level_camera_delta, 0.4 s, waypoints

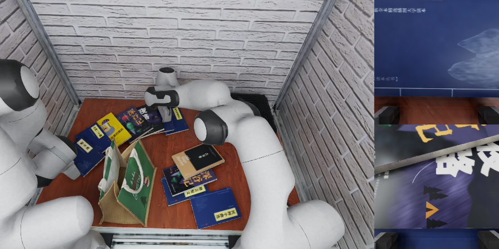R -121 862 771, -16 98 -8, -39 2 92, 78. L -516 876 443, 2 100 2, 80 0 -60, 78. Camera 891, 2 78 63, 100 -3 0

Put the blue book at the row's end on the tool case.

R500500500502499500500 L500501503500501501500
